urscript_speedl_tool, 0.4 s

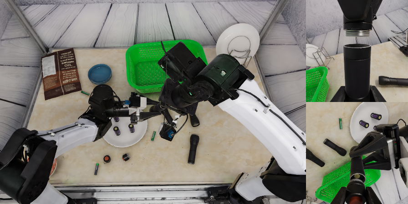R 42 512 282, -32 91 28, -89 -39 25, 25. L 9 594 308, 100 6 3, 1 28 -96, 27. Camera 800, -1 87 49, 100 1 0

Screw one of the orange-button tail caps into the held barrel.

speedl(in_tool([-0.001, 0.001, 0.038, 0.09, 0.03, 0.12]), a=5) # right
rq_move(255) # right
speedl(in_tool([-0.003, -0.001, 0.000, 0.00, 0.00, 0.00]), a=5) # left
rq_move(255) # left
